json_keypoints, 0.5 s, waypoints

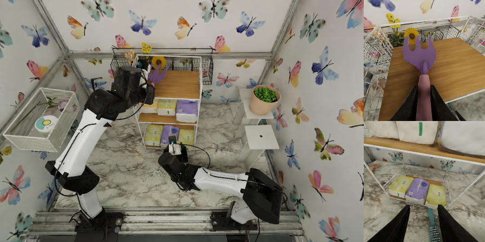R 294 -36 186, 94 9 -33, 13 -99 9, 52. L 411 63 441, 84 -26 -47, -31 -95 -1, 21. Camera -115 -61 889, 62 -1 -78, -1 -100 1
{"right": {"points": [182.0, -46.8, 225.9, 289.9, -0.3, 182.6, 299.1, -71.5, 188.9]}, "left": {"points": [310.3, 94.8, 497.9, 405.0, 43.8, 441.0, 417.4, 82.4, 441.6]}}

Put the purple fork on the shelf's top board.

{"right": {"points": [172.0, -88.4, 174.8, 275.7, -36.6, 127.4, 287.0, -107.4, 129.1]}, "left": {"points": [330.3, 90.4, 496.9, 429.1, 46.3, 444.0, 435.5, 65.2, 444.0]}}
